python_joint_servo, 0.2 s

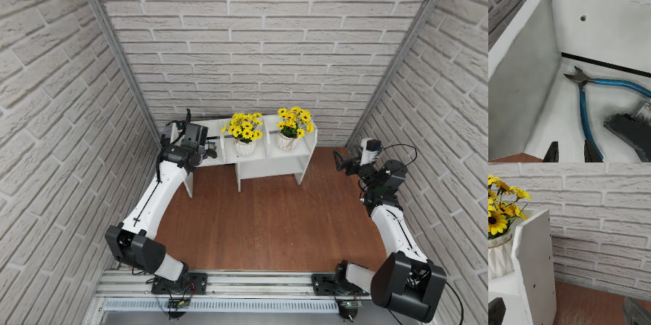R joints -18 67 47 20 -37 0, 393 -330 338, 95 31 -1, 31 -95 -1, 94. L joints -16 87 95 -55 -31 -29, 399 274 323, 71 33 -63, 42 -91 0, 21. Camera -129 58 885, 64 0 -76, 1 -100 0
right.servo_j([-0.321, 1.173, 0.822, 0.340, -0.644, 0.003])
right.gripper.move(0.094)
left.servo_j([-0.282, 1.516, 1.649, -0.957, -0.546, -0.508])
left.gripper.move(0.021)

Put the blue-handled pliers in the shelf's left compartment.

left.servo_j([-0.315, 1.463, 1.639, -1.030, -0.587, -0.543])
left.gripper.move(0.022)
